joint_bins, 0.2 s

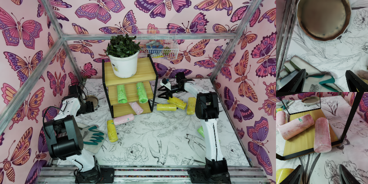R joints 8 147 122 -43 -60 -62, 522 -84 80, 6 89 -45, 99 -10 -5, 65. L joints 17 93 66 -42 0 1, 349 415 107, 34 10 -93, 30 -95 0, 69. Camera -129 66 867, 64 1 -77, 0 -100 -1

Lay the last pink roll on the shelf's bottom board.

126 128 129 123 127 124 188 128 128 128 128 128 128 202
